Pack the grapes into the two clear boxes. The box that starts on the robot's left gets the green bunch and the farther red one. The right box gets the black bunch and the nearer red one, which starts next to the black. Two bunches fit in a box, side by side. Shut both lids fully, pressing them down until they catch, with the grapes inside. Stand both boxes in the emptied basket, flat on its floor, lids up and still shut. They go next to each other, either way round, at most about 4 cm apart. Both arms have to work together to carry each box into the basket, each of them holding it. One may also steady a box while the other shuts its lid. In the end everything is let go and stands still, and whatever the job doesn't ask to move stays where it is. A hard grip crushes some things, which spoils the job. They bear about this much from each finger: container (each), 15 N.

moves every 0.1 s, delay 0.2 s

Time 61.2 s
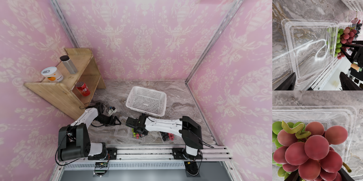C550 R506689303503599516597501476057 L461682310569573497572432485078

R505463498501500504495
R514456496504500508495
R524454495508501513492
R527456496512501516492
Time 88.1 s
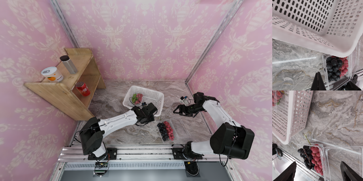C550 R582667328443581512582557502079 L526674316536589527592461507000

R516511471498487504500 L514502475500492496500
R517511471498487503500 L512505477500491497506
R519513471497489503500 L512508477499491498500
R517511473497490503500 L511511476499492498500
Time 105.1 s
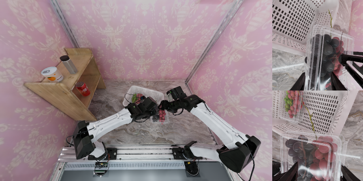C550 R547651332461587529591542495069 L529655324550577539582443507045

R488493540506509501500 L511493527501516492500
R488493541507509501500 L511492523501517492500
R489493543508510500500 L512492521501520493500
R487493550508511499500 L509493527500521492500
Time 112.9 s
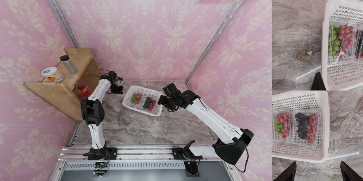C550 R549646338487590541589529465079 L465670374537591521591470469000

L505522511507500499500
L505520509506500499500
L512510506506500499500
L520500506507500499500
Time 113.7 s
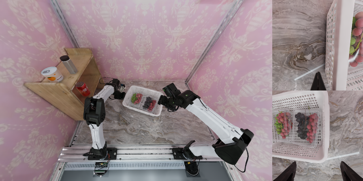C550 R549646338487590541589529465079 L470684372537591520590470468000

L517485500505498499500
L513483502505498499500
L499481507505498499500
L487481510505499499500
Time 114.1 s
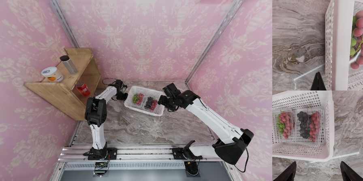C550 R549646338487590541589529465079 L474686371536591520590471469000

L482467509505499499500
L481454507505499499500
L486438502505500499500
L493429493504502499500
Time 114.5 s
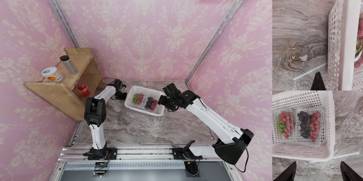C550 R549646338487590541589529465079 L470683373536591521591471471000

L496423487504502499500
L495423483503502499500
L494435482
L494447483
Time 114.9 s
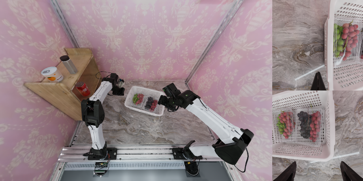C550 R549646338487590541589529465079 L468667374537590524591472469000

L496467484
L499479487
L500488490
L500488494
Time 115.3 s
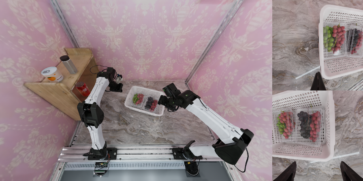C550 R549646338487590541589529465079 L466654371537590525591471468000

L501488497
L501487498
L501487499
L501488499
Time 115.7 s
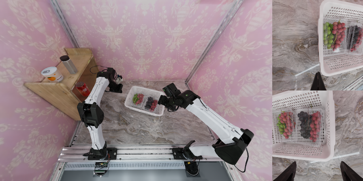C550 R549646338487590541589529465079 L466654369537590522591471469000

L501491499
L500494499
L500498500
hold
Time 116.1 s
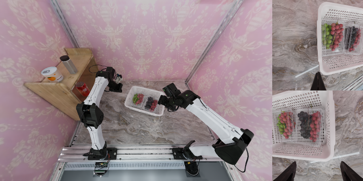C550 R549646338487590541589529465079 L466651369537590525590471468000

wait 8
L500501501499500500540
L500501501499500500540
L500501501499500500540
L500504500499500501540
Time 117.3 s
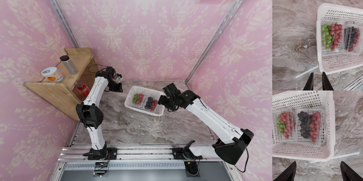C550 R549646338487590541589529465079 L466650369537589525590471468028

L500505500498500501537
L500505500498500501518
L500504500
L500504501
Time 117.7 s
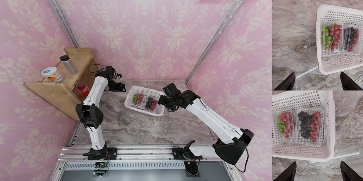C550 R549646338487590541589529465079 L466649369537589525590471468082

L500504501
L500503501
L499502501
hold
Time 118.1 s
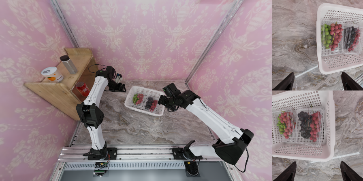C550 R549646338487590541589529465079 L466650369537590524590471468084

hold
hold
hold
hold
hold
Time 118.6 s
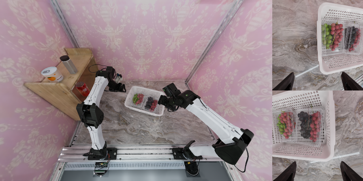C550 R549646338487590541589529465079 L466651369537590524590471468084

hold
hold
hold
hold
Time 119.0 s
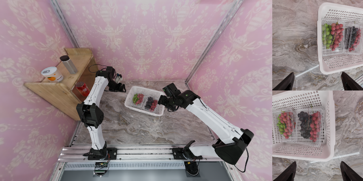C550 R549646338487590541589529465079 L466651369537590524591472468084

hold
hold
hold
hold
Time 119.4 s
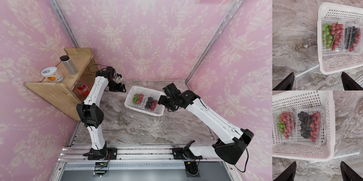C550 R549646338487590541589529465079 L466651369537590524591472468084

done
